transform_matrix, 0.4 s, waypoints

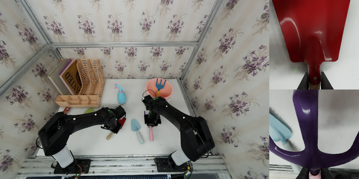R 216 -179 76, -14 6 -99, 0 -100 -6, 17. L 212 73 18, 1 -1 -100, -48 -88 0, 19. Camera -61 -65 795, 65 -1 -76, -1 -100 0
right matrix: 0.990 0.001 -0.142 0.216 0.010 -0.998 0.062 -0.179 -0.142 -0.063 -0.988 0.076; gripper: 0.017
left matrix: 0.879 -0.477 0.012 0.212 -0.477 -0.879 -0.011 0.073 0.016 0.003 -1.000 0.018; gripper: 0.019

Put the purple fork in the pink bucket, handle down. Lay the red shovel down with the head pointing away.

right matrix: 0.985 0.173 0.026 0.222 0.171 -0.982 0.076 -0.186 0.038 -0.071 -0.997 0.158; gripper: 0.000
left matrix: 0.879 -0.477 0.014 0.212 -0.477 -0.879 -0.012 0.073 0.018 0.004 -1.000 0.032; gripper: 0.000
